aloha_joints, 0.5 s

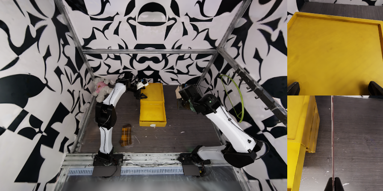R joints 38 75 94 -75 25 25, 276 -186 325, 65 -3 -76, 4 -100 8, 1. L joints -16 119 114 -53 49 52, 437 48 235, 12 -82 -57, -99 -13 -1, 90. Camera -127 76 894, 63 -2 -78, -1 -100 2
[-0.274, 2.069, 1.982, -0.932, 0.857, 0.912, 1.00, 0.663, 1.310, 1.634, -1.312, 0.435, 0.438, 0.01]

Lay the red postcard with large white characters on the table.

[-0.272, 2.092, 1.985, -0.932, 0.829, 0.895, 1.00, 0.228, 1.268, 1.137, -0.629, -0.024, -0.709, 0.00]
